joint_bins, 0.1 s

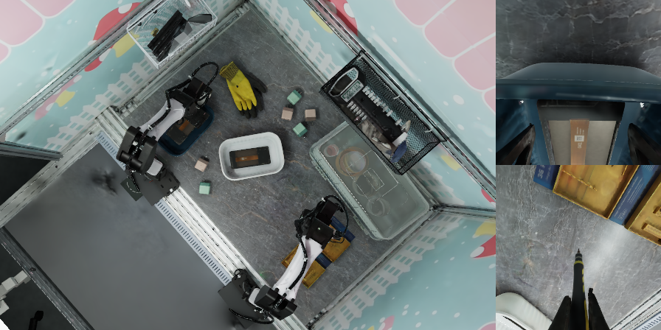R joints 19 106 96 -81 -1 75, 323 -194 152, -2 0 -100, -84 -55 2, 15. L joints 19 93 55 -52 0 9, 251 396 43, 0 0 -100, 21 -98 0, 83. Camera 247 42 1517, 3 4 -100, 78 -62 0

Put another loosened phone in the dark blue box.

128 128 128 128 128 128 0 128 124 133 121 128 128 217
